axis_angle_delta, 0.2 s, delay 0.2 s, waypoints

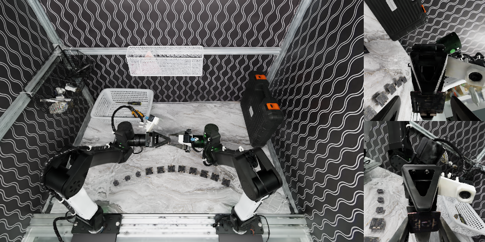R 299 -10 220, 6 100 0, 88 -5 47, 37. L 299 6 218, 1 -100 -1, -47 -1 88, 65. Camera -125 -62 879, 63 0 -78, 0 -100 0

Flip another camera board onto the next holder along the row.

right rotation: 0.71 -0.71 -0.05 0.3; gripper: 3.1
left position: 0.1 -0.1 0.2; rotation: -0.43 -0.83 0.35 0.8; gripper: 6.7
